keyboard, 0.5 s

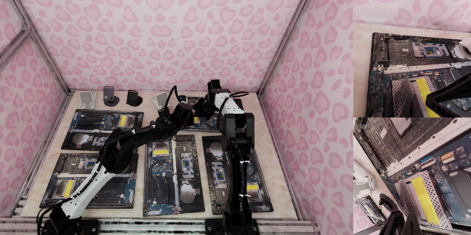R 110 827 665, -48 84 25, 66 53 -54, 0. L 75 828 667, 37 53 77, 93 -29 -25, 0. Camera 882, 1 79 62, 100 -2 0

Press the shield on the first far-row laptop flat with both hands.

R> d1 f17 L> d1 f17 w1
